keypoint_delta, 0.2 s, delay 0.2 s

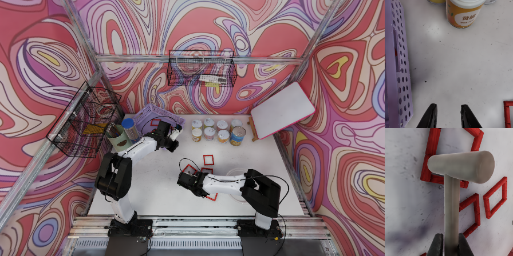R 56 856 331, 14 81 57, 29 -58 76, 12. L -97 795 516, 36 83 43, 78 -1 -63, 27. Camera 896, 0 78 63, 100 -1 0

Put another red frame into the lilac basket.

R504513497511496503502512485 L517517461505496504498495509
